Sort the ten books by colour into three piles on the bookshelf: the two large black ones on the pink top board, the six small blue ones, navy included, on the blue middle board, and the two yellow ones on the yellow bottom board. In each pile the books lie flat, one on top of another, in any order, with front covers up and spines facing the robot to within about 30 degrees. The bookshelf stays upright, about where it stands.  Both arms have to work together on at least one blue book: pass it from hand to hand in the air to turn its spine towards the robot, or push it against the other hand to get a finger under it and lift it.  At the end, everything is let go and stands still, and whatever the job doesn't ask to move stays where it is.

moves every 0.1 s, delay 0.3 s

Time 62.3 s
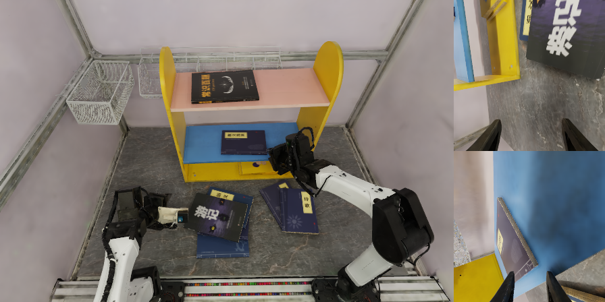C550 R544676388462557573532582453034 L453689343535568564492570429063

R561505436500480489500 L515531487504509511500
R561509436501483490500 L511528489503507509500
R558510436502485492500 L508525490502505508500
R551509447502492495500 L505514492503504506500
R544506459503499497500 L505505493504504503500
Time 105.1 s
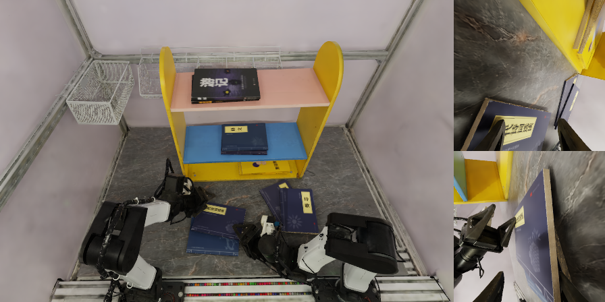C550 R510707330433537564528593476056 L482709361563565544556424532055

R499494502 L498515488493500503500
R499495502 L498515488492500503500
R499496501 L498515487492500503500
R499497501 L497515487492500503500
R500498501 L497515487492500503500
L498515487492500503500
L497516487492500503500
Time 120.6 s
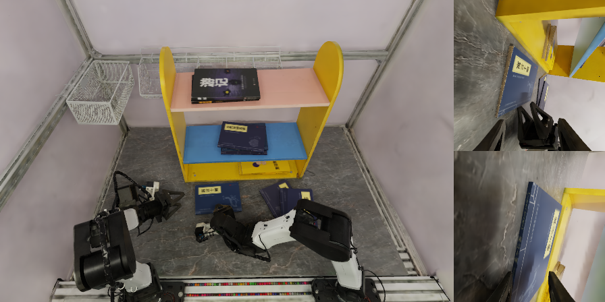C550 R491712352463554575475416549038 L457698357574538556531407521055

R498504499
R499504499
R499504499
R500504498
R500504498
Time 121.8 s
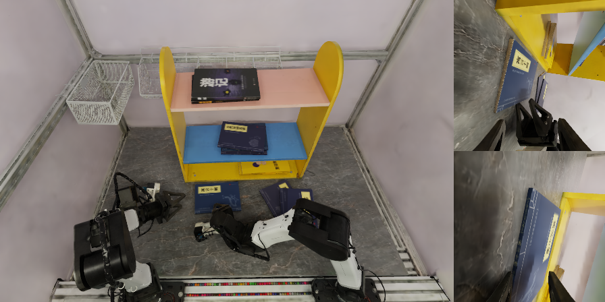C550 R489712353460554574475416548038 L457699356574537556530407521055

R519522485478500482500 L501504504
R524522481471500479500 L501506504
R527520480467500478500 L501506503
R531519478465500478500 L501507503
R534518476465501477500 L500507504
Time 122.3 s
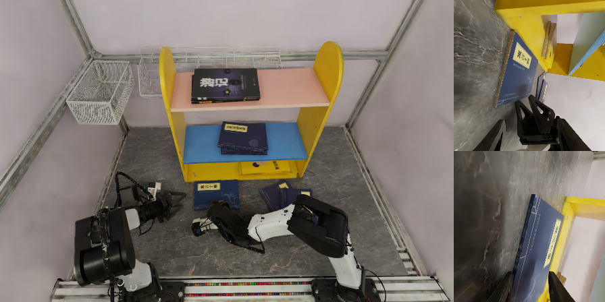C550 R487712356462564567470423556038 L458699357575536555530407521055

R524511488471502482500 L500507504
R513503500478503487500 L500508503
R510505503486503491500 L500507503
R511507503492502494500 L500508504
R511506502496502495500 L500507504500498502500
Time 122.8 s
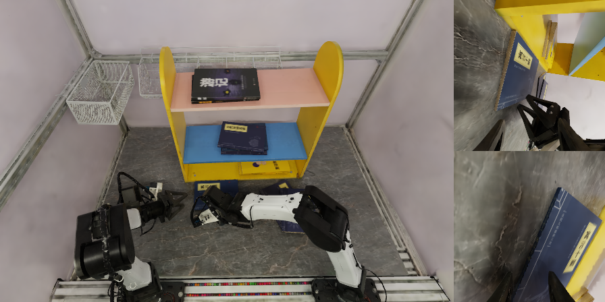C550 R489713356475588540458453578038 L459701358576536555529407521055

R509505505499502496500 L499508504500498502500
R509505509500502496500 L499508503500498502500
R509505512500502496500 L499508503499498502500
R510505512501503496500 L499507502499499503500
R510505509501502496500 L499506502499499503500
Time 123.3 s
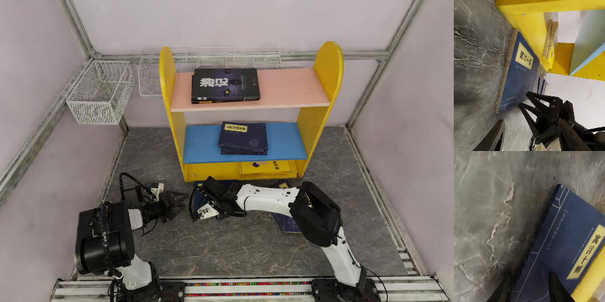C550 R489713357477591533458460581038 L460702358576535555528406521055

R510505506502502496500 L498505503
R510505506502502496500 L498505502
R510505506502502496500 L498505503
R510505506502502496500 L498504503
R510505506502502496500 L498503502
R510505506502502496500 L498501502
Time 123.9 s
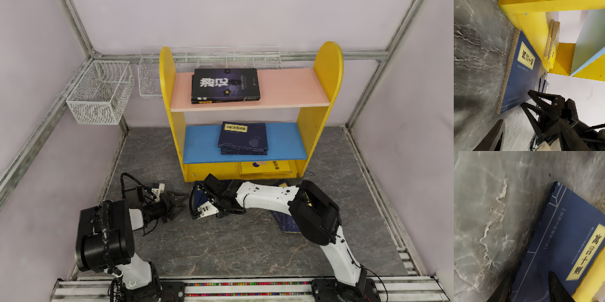C550 R489713358477592532458461582038 L460703358576536555529407522055

R510505506502502496500 L499500502
R510505506502502496500
R510505506502502496500
R510505506502502496500
R510505506502502496500
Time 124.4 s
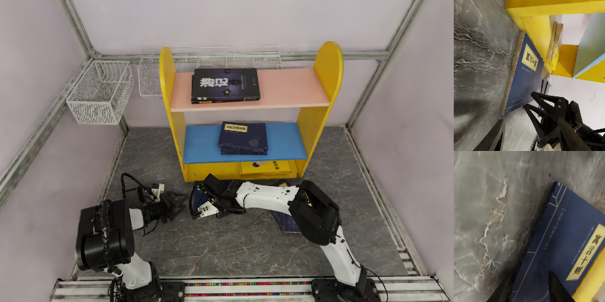C550 R489713358477592532458461582038 L460704358574538555531407522055

R510505506502502496500
R510505506502502496500
R512509511504505494500
R513512517507507492500
R512507523509508493500
R512502530512509495500
R509496531513509498500
R505491532514509500500
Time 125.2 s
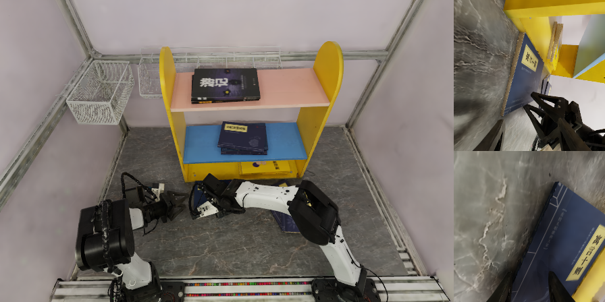C550 R489713358479592532457462582038 L460704359574538555531407522055

R502482533515509501500
R499473534516509503500
R501467534516508502500
R502462534515508502500
R503456534514507501500
R504451534513507500500
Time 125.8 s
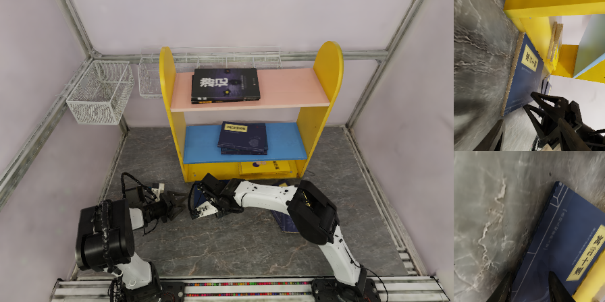C550 R489713358479593531457463582039 L460704359574538555531407522055

R504450535512506500500 L505501507502498500500
R504452535512506501500 L511501514504496500500
R505458535512506501500 L517504515502496500500
R505464535511505501500 L518507513500495499500
R505470533511505501500 L517504514500495500500
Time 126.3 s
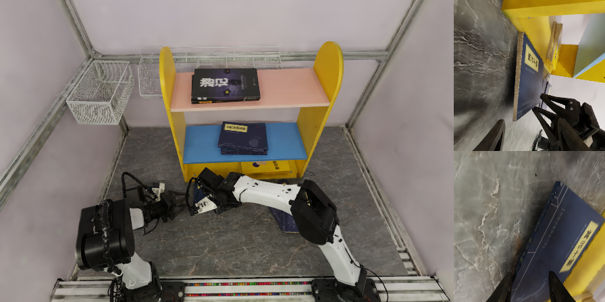C550 R488705359482594530457465583039 L462704360575537555531407520055

R505475532512505501500 L516503516500495500500
R505478531513505502500 L517501514500496500500
R504479531513505502500 L517501514500498500500
R504480530513505502500 L509499512
R505480530513505502500 L502497511502497500500
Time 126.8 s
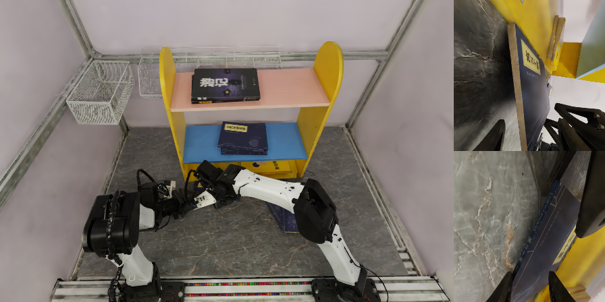C550 R488701361482594529457466584039 L471707363575538554531408522055

R504480530513505502500 L497498507501496500500
R504480530513505502500 L496498506501496500500
R504480530513505502500 L497499505501497500500
R504480530513505502500 L497498505501497500500
R504480530512505502500 L498499504
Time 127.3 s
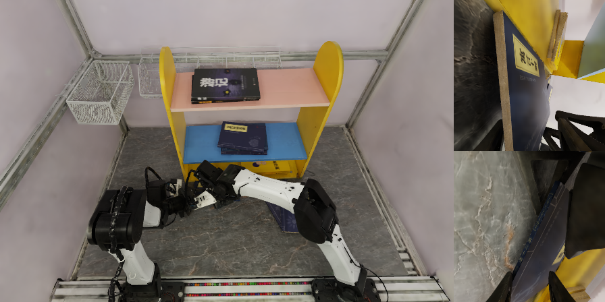C550 R488701361482594529456466583039 L475707365576538553532408522055

R504480530513505502500 L498500502
R504480530513505502500
R504480530513506502500
R504480530513506502500
R505480530513506502500
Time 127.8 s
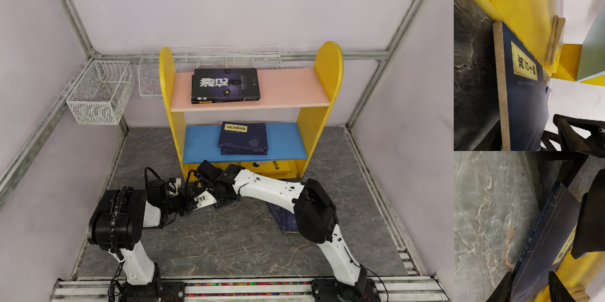C550 R488701361482594529456466583039 L474707366574538555531407521055

R504480530513506502500
R504480530513506502500
R505480530513506502500
R504480530513506502500
R504480530513506502500
R504480530513506502500 L500498500502501498460
R504480530513506502500 L500496500505501496460
R504480530513506502500 L499496500506501495463
R504481530513506502500 L501488502509502494483
R503480531513506502500 L501491502510502496488
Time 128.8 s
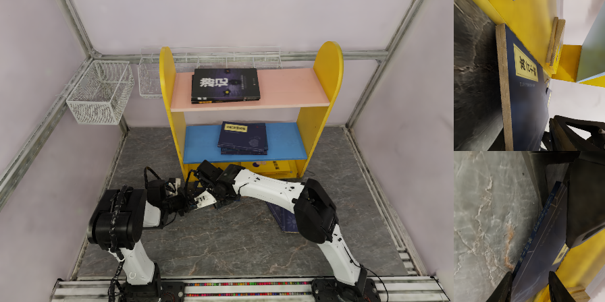C550 R489701361483594529456467583039 L473709366574539555530408524016

R500484515508503502500 L498507497501500497495
R492496480498497501500 L497506498501499497495
R489508453490493500500 L497504498501499496500
R493510441487494498500 L497504497501499496496
R499509438487496498500 L497503498502499496496
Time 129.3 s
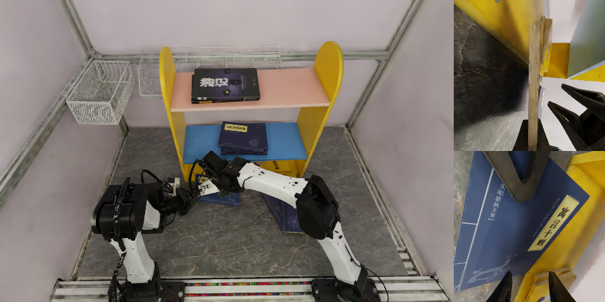C550 R491697372484589542464455582039 L474705367578527557524404513005

R503492441493502503500 L497500498503500495496
R505478444498505508500 L497497498504500495496
R518472444502507511500 L499496492500500494496
R529473445504508512500 L502496486496501494496
R550479447503506508500 L510480480497503493496
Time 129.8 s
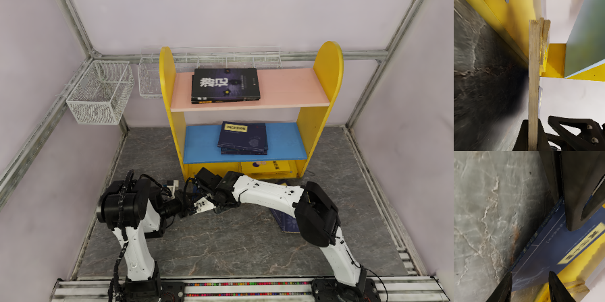C550 R490701354485593534458463583039 L472707366578522558519402511005

R560483451502502506500 L517465476498505492496
R568483467500497505500 L525448477502507491496
R573482481498494504500 L530439481504508491496
R571480500498493505500 L532441488504507491496
R572481513498493506500 L531447493503506492496
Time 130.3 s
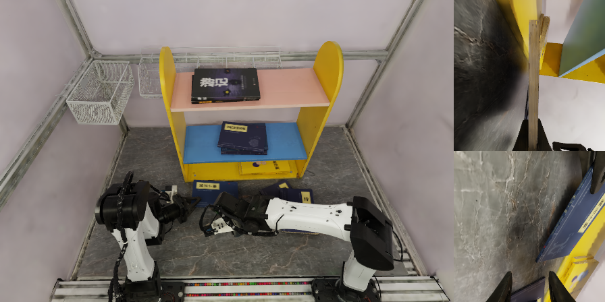C550 R510693334478589540464455581039 L475701359579518558512402514005

R571485515499493507500 L527456502501504493496
R568487511500493508500 L523460510502503494496
R563489506502493511500 L519462514503502495496
R558489502503494512500 L517464514505501496496
R551491499504495513500 L512473509504501497496
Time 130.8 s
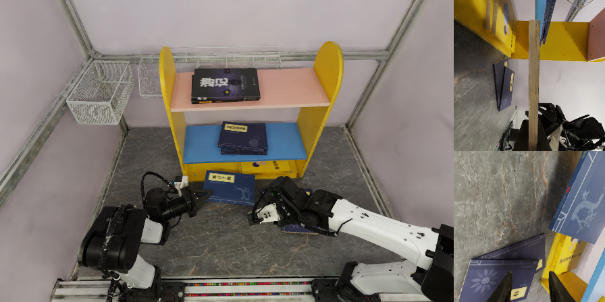C550 R542682345472584546473447580039 L487681357587506550504400505005

R544491498506495514500 L507481505504500498496
R538492497507495515500 L503487503503500499496
R534491497508495515500 L503488502503500499496
R534494498507499513500 L503487501503500499496
R536497498506504512500 L503486501504500499496
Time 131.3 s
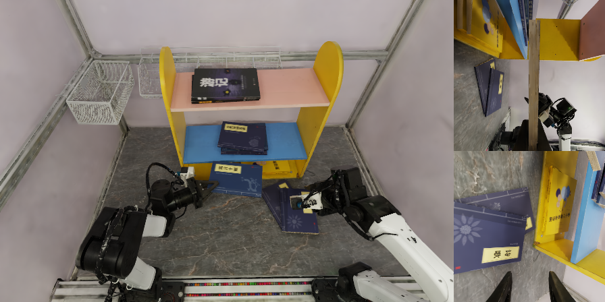C550 R572675352468574559490435575039 L491675360587503549502400504005

R517501495504500509500 L502487501504500499496
R498503493502495508500 L501491501503500499496
R482503493501491507500 L500496501
R483503493500492506500
R485504493499494506500
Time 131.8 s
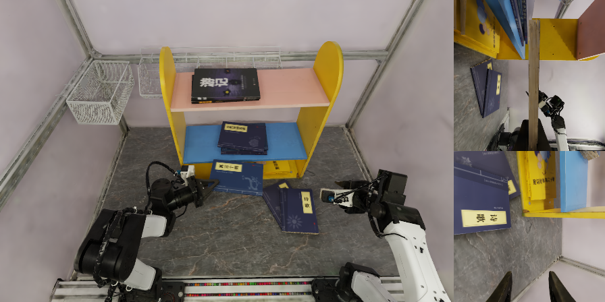C550 R591673354471566569505429570039 L491672360587502549501400502005

R486505492499495505500
R488504493499495505500
R491503495499497504500
R494502497498498503500
R497503498
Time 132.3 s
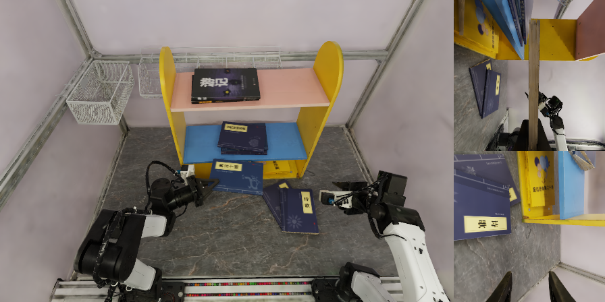C550 R588673353466564568504428569039 L491672360587502549501400502005

R498502498
R500502499
hold
hold
hold
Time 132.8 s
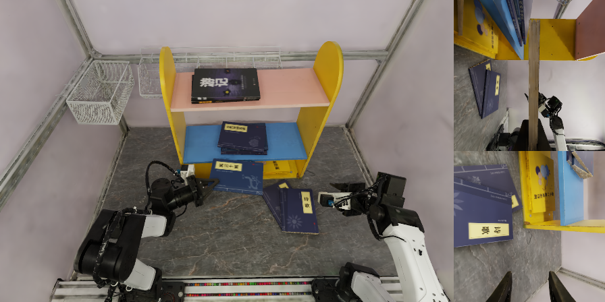C550 R587673352462564567503429570039 L491672360587501549501400501005

hold
R501498501
R501498501
R501498501
R501499501
R501498501
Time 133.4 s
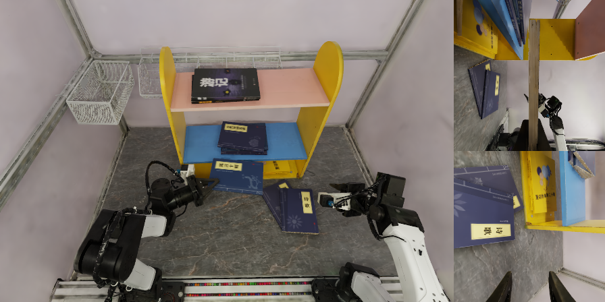C550 R587673352462564567504429570039 L491672360587501549501400501005

R501499501
hold
R501498501
hold
L506499517498496501496
L511498535495492502496
L519495554494490503496
L522500564492488504496
L517506571491486506496
L512510574490485507496
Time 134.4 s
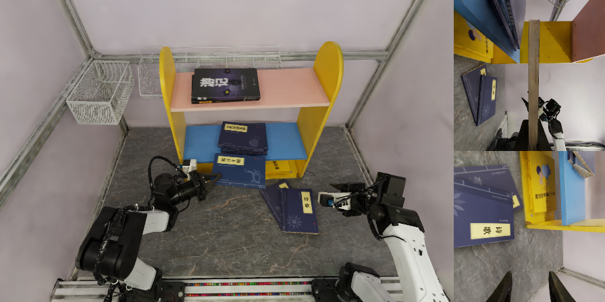C550 R587673352463564567504429570039 L495667368586499551500400499005

L505509574491485507496
L502508571492486507496
L501505556494488507496
L500503541495491506496
L500509521495494506496
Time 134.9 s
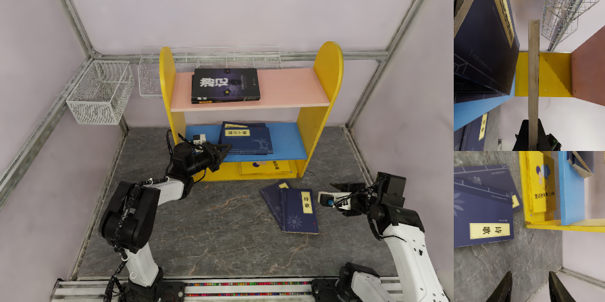C550 R587673352463564567504429570039 L502662398577504564503400503005

L500515510496497505496
L500527505495498506496
L501533504494499506496
L501530504495500505496
L500523502496500504496
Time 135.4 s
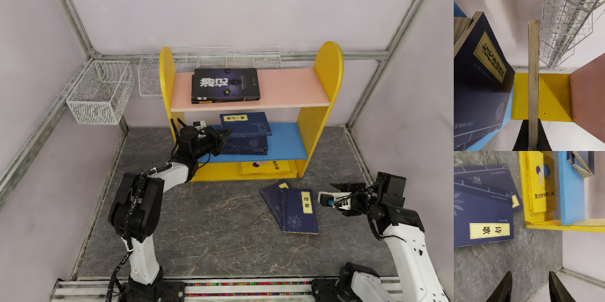C550 R587673352463564567504429570039 L502659408572507569506400505005

L500517501497500503496
L500513500498500503496
L500512500498500503496
L500512500498500503496
L500512500
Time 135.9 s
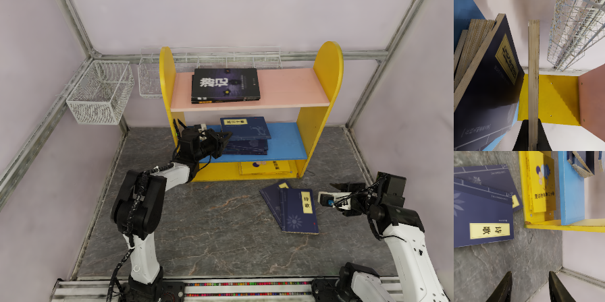C550 R587673352463564567504429570039 L502664408572511569508401507005

L500510500
L500508500
L500505500
L500502500
hold
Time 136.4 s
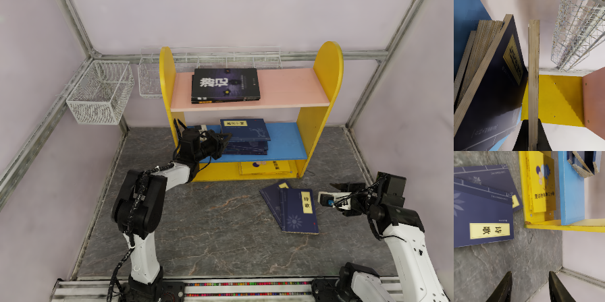C550 R587673352463564567504429570039 L502666408571513569510401509005

hold
R500500500501500500520 L499513497496501511533
R500500500501500499520 L499525495492502522533
R500501500500500500510 L499524494491503528523
R500502500 L500514493493505529500
L497517490491505531500
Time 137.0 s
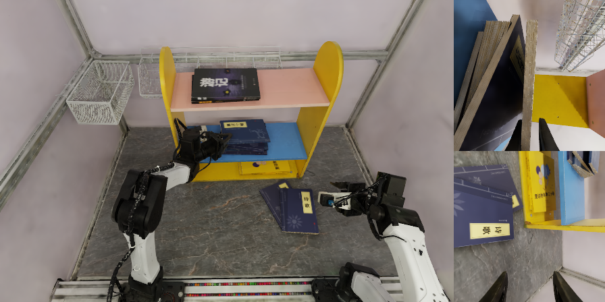C550 R587673352463564567504429570058 L502670408570521568518402512036

L496519488490506531500
L498511491493506527500
L501503495496507523500
R497504497496504510500 L492503490497505516500
R494507495491507521500 L483507482496503511500
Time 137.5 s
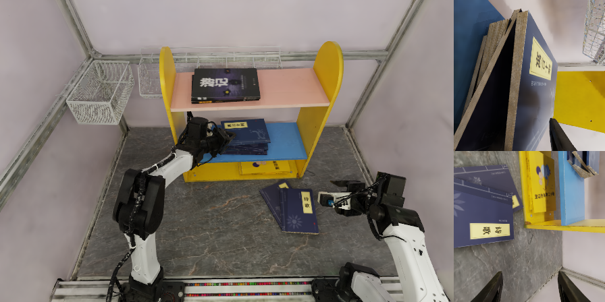C550 R587673352463564567504429570058 L503670408564545562549414512037

R494513492485512530500 L475510474494502507500
R494520489480515536500 L472502470495501505500
R494525487476517539500 L468501469500503508500
R493526485474517541500 L469499471505506511500
R493525484472518542500 L486501468518517521500
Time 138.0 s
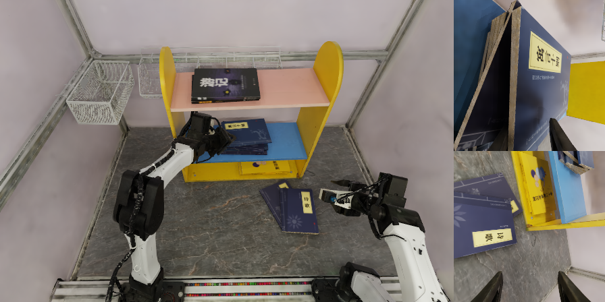C550 R587674352457562566524438574058 L500671404560555558561421511037

R492524483471518542500 L503502465528527530500
R491524482470519542500 L525510463537538538500
R490523481470519542500 L542515463543546542500
R489522480468520542500 L552520466547551543500
R489521480467520542500 L553526468548552543500
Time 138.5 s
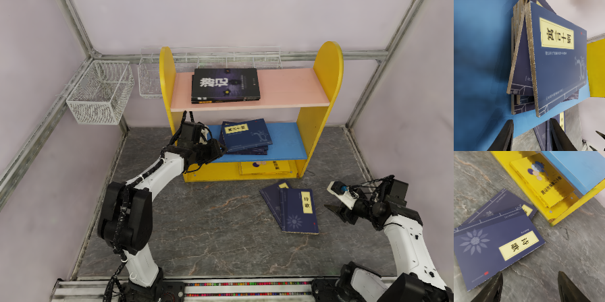C550 R589684349445560558562484577058 L497675392557560556579441483037

R489519480466521541500 L553531471549552542500
R489518480465521541500 L554534475550552541500
R490518481464521540500 L554537475551552540500
R490518481464522540500 L555536475552553539500
R489520480463522539500 L555533475553553536500
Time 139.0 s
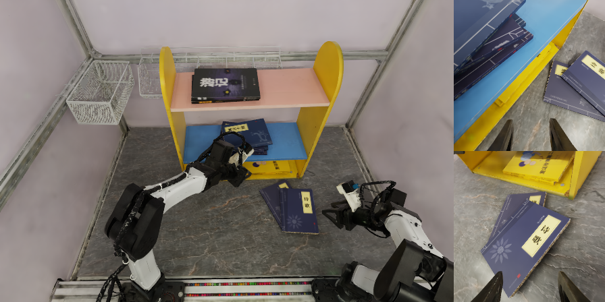C550 R590693345435555552575540552058 L523685376563562547554509416037

R489520479463521538500 L555531475554553534500
R489517481466518535500 L552526474550550530500
R489512481470516531500 L550521474545546526500
R491504484477512524500 L539505480535535517500
R494497487482510520500 L529494486525525510500
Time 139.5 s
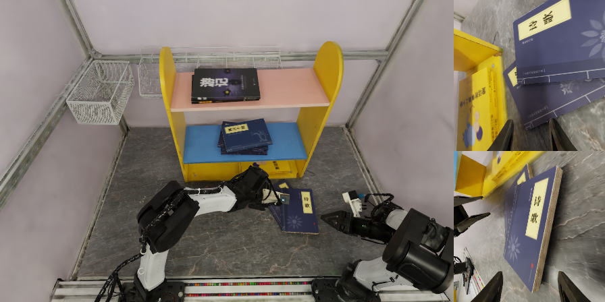C550 R590705340426549546558582505058 L546704360563567538473565429037

R494494490488507515500 L516489495515513504500
R494492493492505512500 L508489503509506501500
R494492496495503509500 L503493505504502500500
R494492496496503508500 L502496504
R495492497497503508500 L502496503
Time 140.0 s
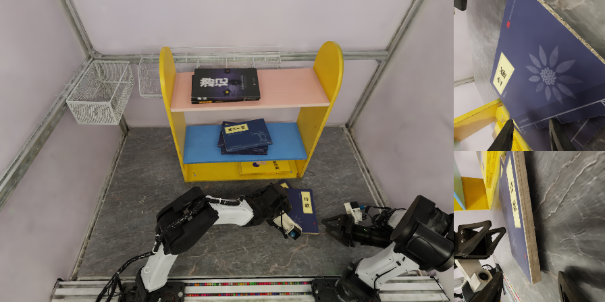C550 R590708337424546545543589483058 L557706352566567536443575466037

R495492497497502508500 L502496503
R495493497497502507500 L502497503
R496495497498501505500 L500499502
R498497498
L499502500
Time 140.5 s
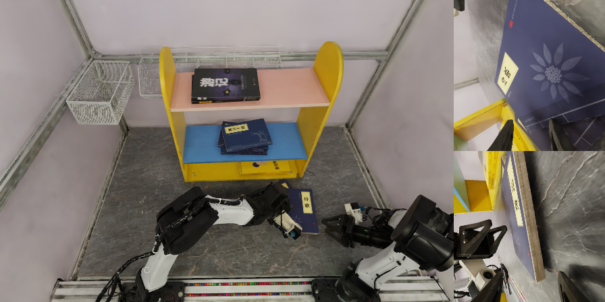C550 R589707336422543545538590480058 L558705353566566536442575469037

L499502500
L499502500
L499502500
hold
hold
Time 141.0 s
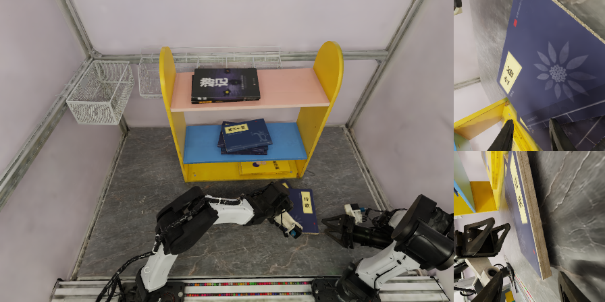C550 R589706336421541546535591478058 L558705353566565537443576469037

hold
hold
R500504500
R500507500
R500507501
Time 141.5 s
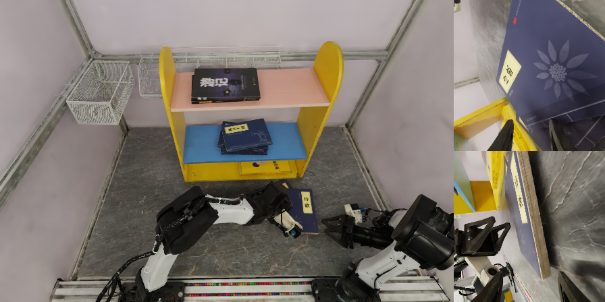C550 R589706336421541546535591479058 L558705353566566537443575468037

R500509501
R500510500
R499509500
R499510499
R499510499
R498510499
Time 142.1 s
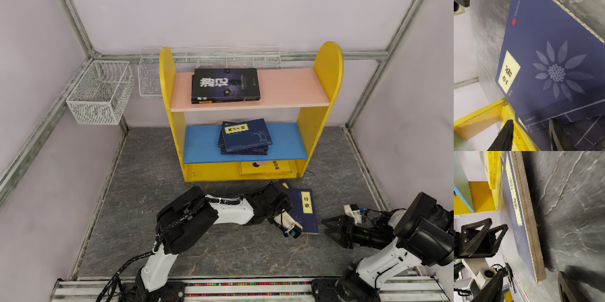C550 R589708336421541545535591478058 L558705353566566536443575467037

R498510499
R500500500500500500500
R500500500500500500500
hold
hold
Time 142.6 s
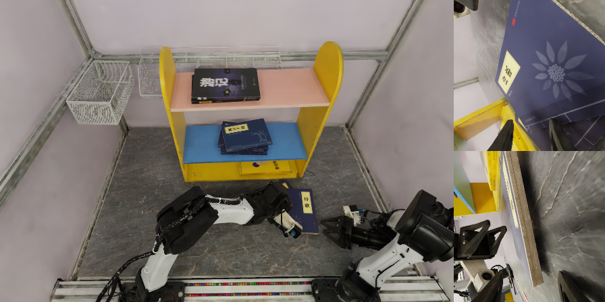C550 R589710337421539547533592479058 L558705353566566536443575467037

L504503502500499500518
L509507505501499499518
R496502506499501498500 L508513505500499500510
R493503512498502497500 L504516502499499501500
R487503516499502496500 L499516499499499503500
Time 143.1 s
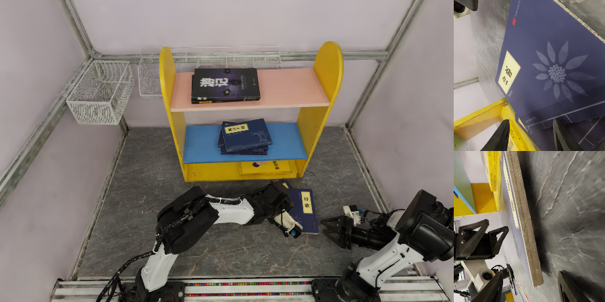C550 R589710337421539547533592479058 L559706354566566536443575467054

R484502516500502498500 L494521496497499505500
R483499517502502501500 L491525494497499507500
R483495518505502504500 L489529493496499508500
R481496512505500505500 L489529493496499508500
R479496507504499506500 L488529494496499508500
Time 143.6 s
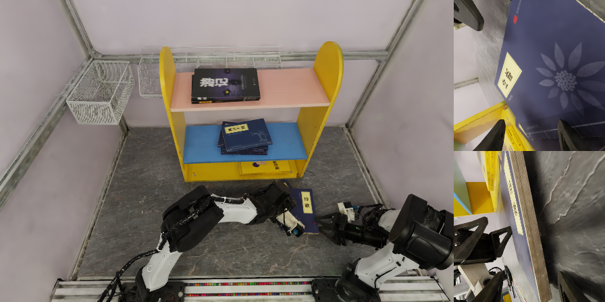C550 R584710340421542546536591478058 L561707355566565537444576467055

R485496505503499505500 L488529493496499508500
R490496503502500505500 L488529493496500508500
R494496502502500504500 L488530492496500508500
R495496501502500503500 L488530492496500508500
R495496501502500502500 L488530492496500508500
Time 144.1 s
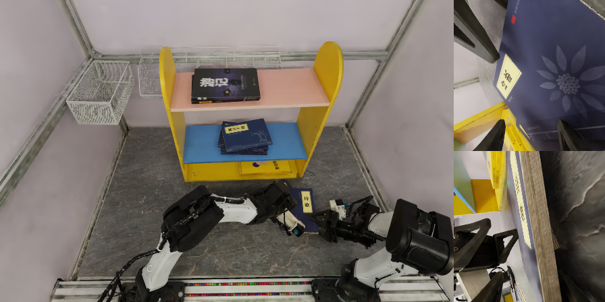C550 R578710342419538546532593481058 L561707355567565537444576467055

R495496501502499502500 L488530492496500508500
R496497501 L488530492496500509500
R497497500 L488529491496500508500
R498497500 L487529492496500509500
R498497500 L487529492496500509500
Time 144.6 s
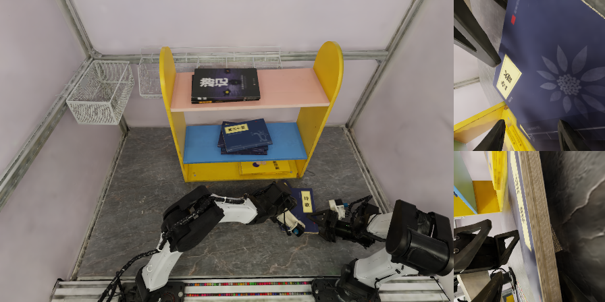C550 R577709343419537546532593482058 L561707355567564537444576467055

R498497500 L487529492496500509500
R498497500 L487529492496500509500
R499497500 L487529492496500509500
R499497500 L487529492496500509500
R499498500 L487529491496500509500
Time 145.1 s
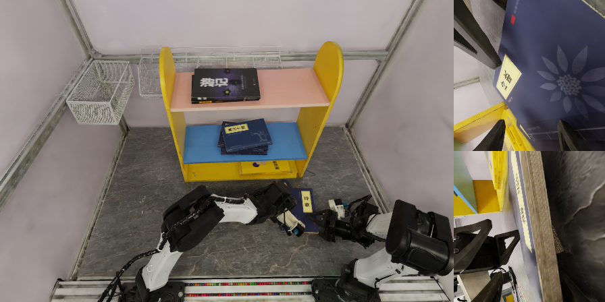C550 R577709343419536546532593482058 L561707355567564537444576467055

L487530491495500509500
L487530492495500509500
L487530492495500509500
L487530491495500509500
L487530491495500509500
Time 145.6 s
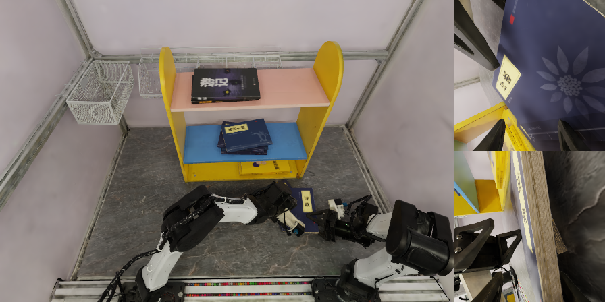C550 R577709343418535546530594483058 L561707355567564537445577467055

R500497498503500503460 L488519491496500507500
R500494496506499507460 L488508492497500506500
R501493496507499509461 L486497490498500504500
R503495495506500510481 L483488489499500502500
R506497499501502511494 L474482480500502501500
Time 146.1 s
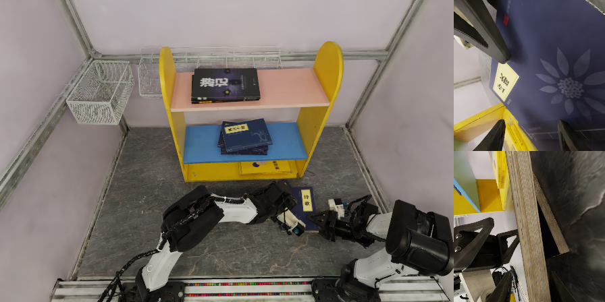C550 R576707342417531546528595486019 L561706356567564538445577468055

R509500501494505512495 L467481472500504499500
R503486511497502509495 L459459472505510489500
R496473517501499505495 L456438476510515478500
R483465519504493502495 L448423486515516468500
R473464518505489500495 L445413494518515462500
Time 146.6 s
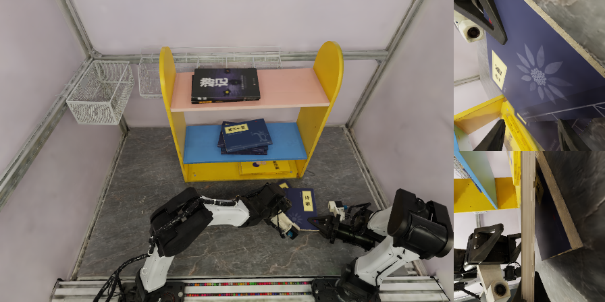C550 R576705341414517548511598486006 L551704348567566534443575467055

R467469514502488501495 L441415492520515460500
R466472512499489501495 L440418486522516461500
R466471513500491501495 L438426481522515464500
R465467514503493500495 L436431477523514467500
R464465514505495501495 L441448481519507476500
